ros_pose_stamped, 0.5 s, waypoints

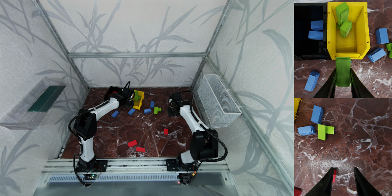R 337 -269 133, 35 4 -94, 13 -99 0, 43. L 440 71 108, 47 -13 -87, -26 -97 0, 30. Camera -119 -69 881, 63 -1 -77, -1 -100 0
right_pose: {position: {x: 0.3367, y: -0.2690, z: 0.1328}, orientation: {x: -0.982, y: -0.063, z: -0.178, w: 0.011}}
right_gripper: {position: 0.0429}
left_pose: {position: {x: 0.4399, y: 0.0708, z: 0.1078}, orientation: {x: 0.959, y: -0.125, z: 0.251, w: 0.033}}
left_gripper: {position: 0.0302}

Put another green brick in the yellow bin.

right_pose: {position: {x: 0.3361, y: -0.2691, z: 0.1320}, orientation: {x: -0.982, y: -0.059, z: -0.177, w: 0.009}}
right_gripper: {position: 0.0430}
left_pose: {position: {x: 0.5116, y: 0.0342, z: 0.1178}, orientation: {x: 0.943, y: -0.143, z: 0.298, w: 0.043}}
left_gripper: {position: 0.0000}
